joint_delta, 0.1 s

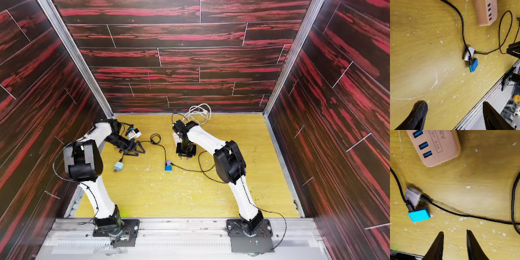R joints 38 128 110 -69 -10 42, 327 3 86, -6 18 -98, -5 -98 -18, 29. L joints 8 113 88 -75 39 22, 342 247 113, -8 -63 -77, -15 -76 63, 69. Camera -128 -64 891, 63 1 -78, 0 -100 -1

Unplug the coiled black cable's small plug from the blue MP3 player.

R539552580507491496499 L512466436540589461501
